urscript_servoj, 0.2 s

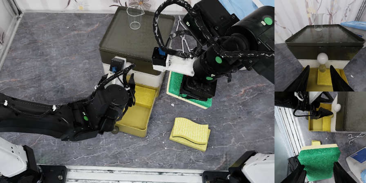R joints 40 73 87 -83 -6 -36, 180 -126 273, 18 30 -94, 97 -23 11, 57. L joints -63 86 33 30 -51 -15, 277 40 169, 95 -19 -24, -21 -98 -5, 51. Camera -146 -26 773, 52 3 -85, 4 -100 -1
servoj([0.6951, 1.2768, 1.5168, -1.4511, -0.0985, -0.6282]) # right
rq_move(102) # right
servoj([-1.0950, 1.4944, 0.5672, 0.5250, -0.8889, -0.2686]) # left
rq_move(117) # left

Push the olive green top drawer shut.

rq_move(112) # right
servoj([-1.0292, 1.5526, 0.6193, 0.6082, -0.7869, -0.2278]) # left
rq_move(116) # left
